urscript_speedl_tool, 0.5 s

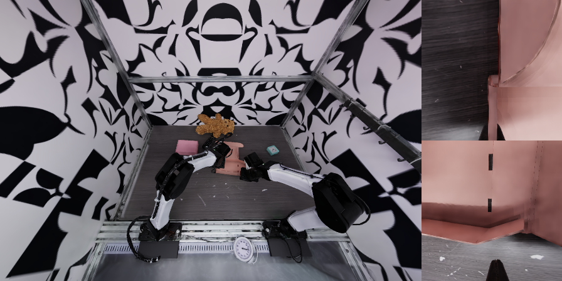R 200 758 318, -25 94 23, 96 27 -9, 0. L 44 771 412, 7 94 35, 99 -3 -13, 5. Camera 802, 0 78 62, 100 0 0

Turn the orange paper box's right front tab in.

speedl(in_tool([0.064, 0.007, 0.023, -0.03, -0.03, 0.02]), a=5) # right
rq_move(255) # right
speedl(in_tool([0.000, 0.000, 0.000, 0.00, 0.00, 0.00]), a=5) # left
rq_move(251) # left
